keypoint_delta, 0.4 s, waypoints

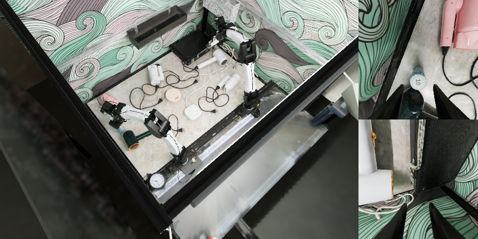R 286 1275 1311, -16 89 43, -64 -43 64, 42. L -373 1297 631, -29 95 14, 45 0 89, 54. Camera 1401, 1 89 45, 100 -1 0

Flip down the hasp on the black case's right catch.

R488514514496498504502501499 L500509499497500496501500504
